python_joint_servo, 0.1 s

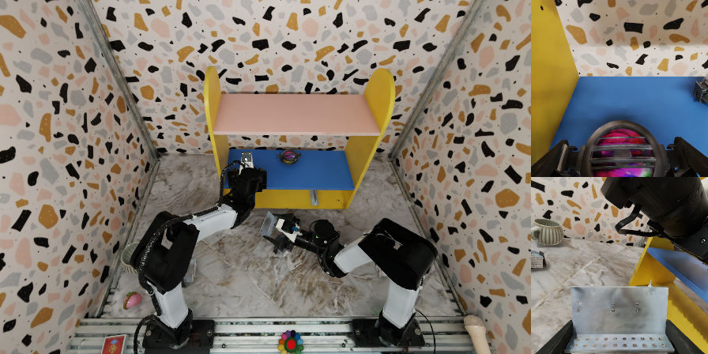R joints 41 108 30 72 -22 -19, 289 35 136, 44 89 -8, 87 -40 29, 75. L joints -31 103 62 21 -30 -10, 481 116 199, 96 1 -29, 1 -100 0, 86. Camera -116 65 880, 64 -1 -77, -1 -100 1
right.servo_j([0.719, 1.880, 0.530, 1.261, -0.391, -0.327])
right.gripper.move(0.075)
left.servo_j([-0.535, 1.795, 1.081, 0.366, -0.523, -0.175])
left.gripper.move(0.086)

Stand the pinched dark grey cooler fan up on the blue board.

right.gripper.move(0.068)
left.servo_j([-0.507, 1.841, 1.131, 0.477, -0.511, -0.145])
left.gripper.move(0.079)
